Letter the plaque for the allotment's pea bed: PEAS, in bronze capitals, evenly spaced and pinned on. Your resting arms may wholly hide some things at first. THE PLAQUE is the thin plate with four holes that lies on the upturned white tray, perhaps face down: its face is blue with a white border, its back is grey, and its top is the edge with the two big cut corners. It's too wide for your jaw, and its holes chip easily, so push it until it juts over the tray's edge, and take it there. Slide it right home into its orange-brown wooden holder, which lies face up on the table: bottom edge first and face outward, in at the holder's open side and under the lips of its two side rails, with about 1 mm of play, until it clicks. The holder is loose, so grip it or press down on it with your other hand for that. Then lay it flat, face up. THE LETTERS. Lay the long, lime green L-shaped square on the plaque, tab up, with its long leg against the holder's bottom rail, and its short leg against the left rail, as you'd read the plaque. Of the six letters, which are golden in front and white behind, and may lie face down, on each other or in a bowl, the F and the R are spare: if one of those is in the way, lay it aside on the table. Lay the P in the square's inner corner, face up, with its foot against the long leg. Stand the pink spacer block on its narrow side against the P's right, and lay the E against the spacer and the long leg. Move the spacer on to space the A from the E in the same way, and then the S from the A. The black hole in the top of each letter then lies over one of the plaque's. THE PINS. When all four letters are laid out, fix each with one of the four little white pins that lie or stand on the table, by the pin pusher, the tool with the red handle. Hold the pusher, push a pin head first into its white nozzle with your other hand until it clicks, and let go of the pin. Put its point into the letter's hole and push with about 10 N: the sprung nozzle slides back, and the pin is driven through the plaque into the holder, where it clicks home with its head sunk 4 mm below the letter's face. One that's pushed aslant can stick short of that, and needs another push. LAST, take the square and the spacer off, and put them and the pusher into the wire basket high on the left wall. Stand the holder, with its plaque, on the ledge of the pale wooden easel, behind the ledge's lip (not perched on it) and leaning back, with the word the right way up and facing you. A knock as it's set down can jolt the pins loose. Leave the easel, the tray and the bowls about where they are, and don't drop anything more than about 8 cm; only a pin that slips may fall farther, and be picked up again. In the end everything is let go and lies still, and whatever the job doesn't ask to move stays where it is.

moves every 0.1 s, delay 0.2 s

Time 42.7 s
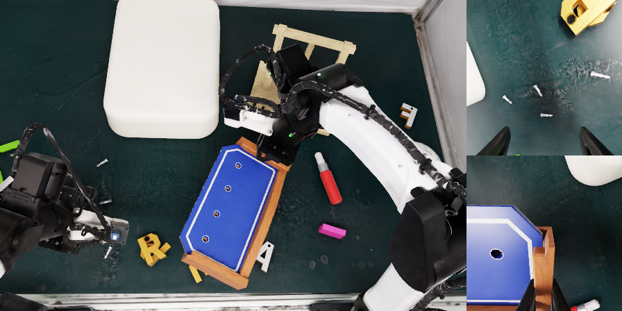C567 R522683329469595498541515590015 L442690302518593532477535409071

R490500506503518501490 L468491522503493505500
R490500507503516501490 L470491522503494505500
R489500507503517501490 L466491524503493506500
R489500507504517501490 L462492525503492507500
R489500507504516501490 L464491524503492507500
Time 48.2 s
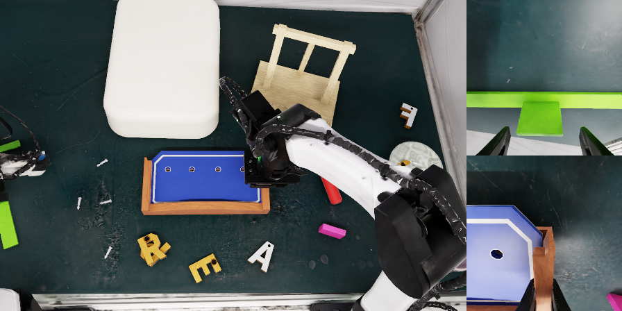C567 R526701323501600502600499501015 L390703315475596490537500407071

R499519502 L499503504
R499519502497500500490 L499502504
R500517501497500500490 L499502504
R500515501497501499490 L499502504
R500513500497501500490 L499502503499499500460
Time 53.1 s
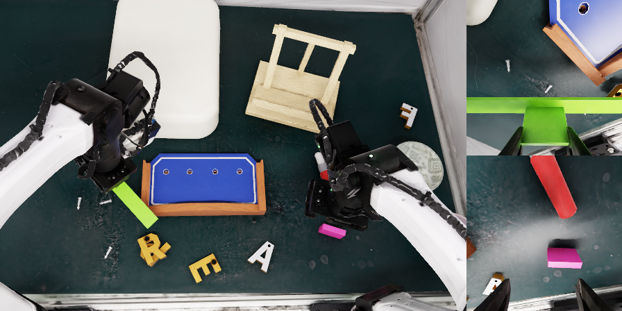C567 R557696304502600500596498472067 L452685318487599497570507429043

R508503500504501501500 L546489496497484496490
R502497504505499501500 L546489495497484497490
R502496502504499501500 L546490494496482497490
R503496500 L546490493495481498490
R503497499 L541491493494482498490
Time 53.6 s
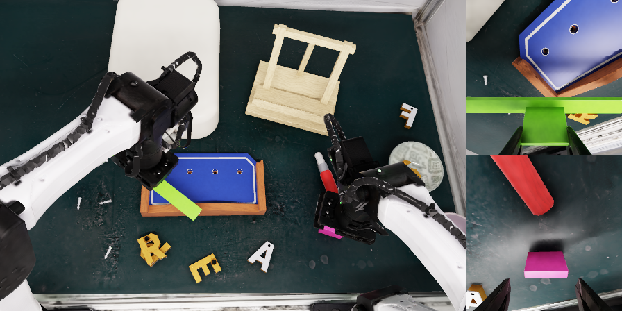C567 R562701301502600500595498468067 L470683318492599494581503441043

R503498498 L538493492493479499490
R502499497 L536494490492477500490
R501500498 L526494490493482501490
L520497489493482502490
L516498488492480503490
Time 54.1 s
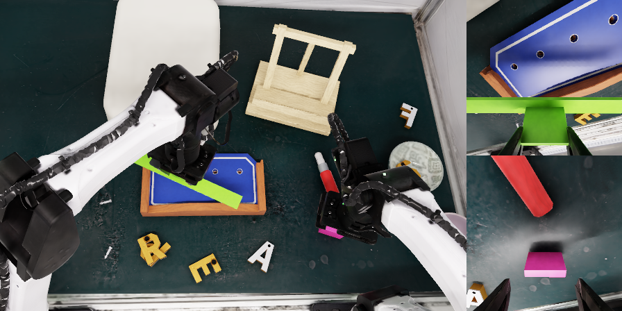C567 R562700301502600502595499469067 L486683318496599488592499460043

L512503491491477504490
L509507492491476505490
L503510492492480506490
L501508493494484505490
L501505495495488504490
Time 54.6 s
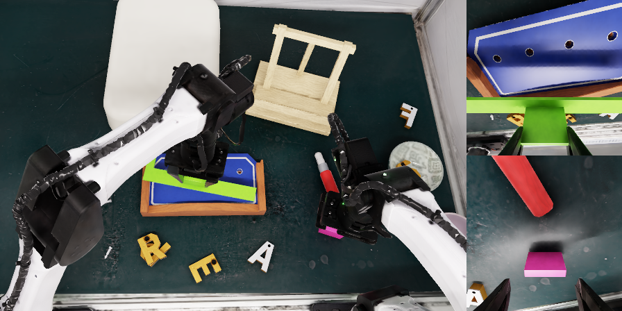C567 R562700301502600502595499469067 L490687317496598479599501484043

L500504495496491503490
L500506496496492503490
L499507496496493503490
L499508497496493503490
L499506497497495502490
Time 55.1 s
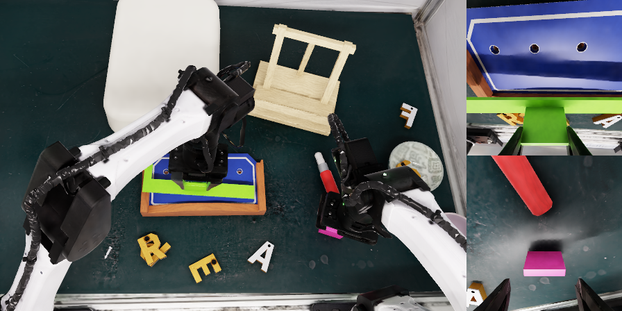C567 R562700301502600502595499469067 L491690315495597475600505497043

L500503498497496501490
L500501499498498500490
hold
hold
hold
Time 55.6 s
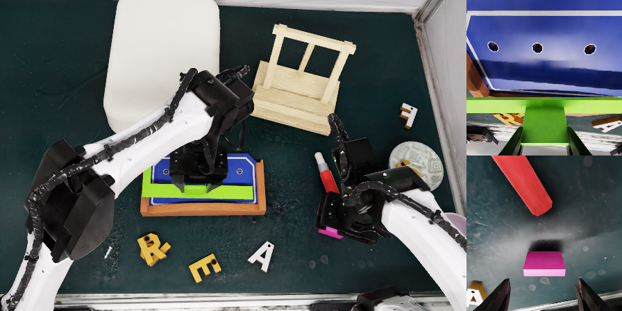C567 R562700301502600502595499469067 L490692315494596474600506502043

hold
hold
L500498499
L500497499
L499497499
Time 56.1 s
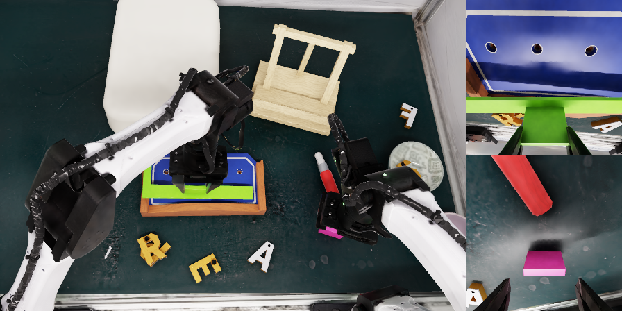C567 R562700301502600502595499469067 L490692315495596472600506502043

L499498499
L499498499
hold
hold
hold
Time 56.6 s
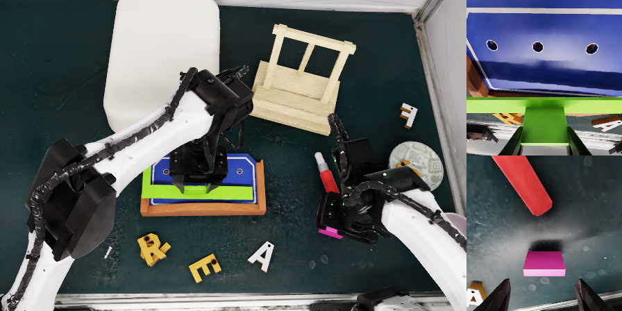C567 R562700301502600502595499469067 L490692314494596472600507502043

hold
L501503500
L501507499501501500490
L502511498
L502514498502501500490
L503511499
L506508500503501499490
L510505500503501498490
L509504499
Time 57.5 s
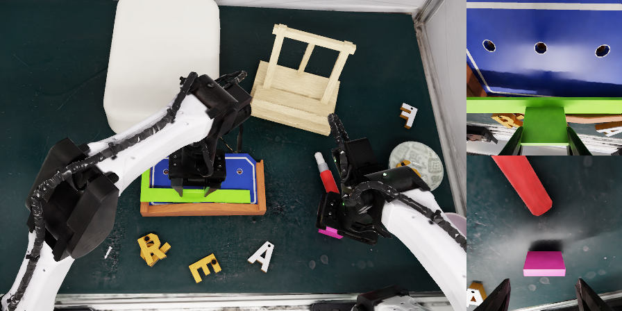C567 R562700301502600502595499469067 L490695314493595471600508503043

L510504498
L511505498
L510505499
L509505500
L508505501
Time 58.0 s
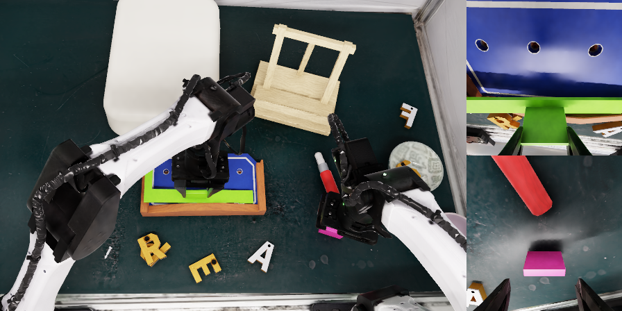C567 R562700301502600502595499469067 L491695313494596472600507503043

L507505501
L507505501
L505504501
L503503501
L501501501
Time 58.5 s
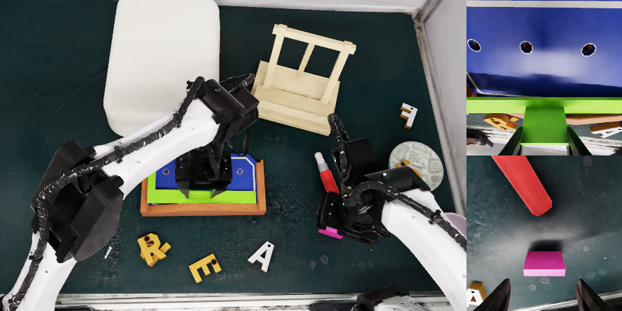C567 R562700301502600502595499469067 L493696313494596473600507502043

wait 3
L500502500
L500504500500500498490
L500506500
L499507500499500496490
L497505499500500495490
L496506499500500494490
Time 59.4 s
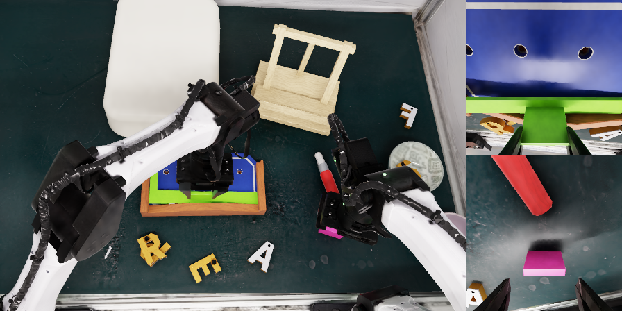C567 R562700301502600502595499469067 L493697313495596473600506502043

L496506499500500494490
L494506498500500495490
L495504498500501496490
L496502498
L496501498
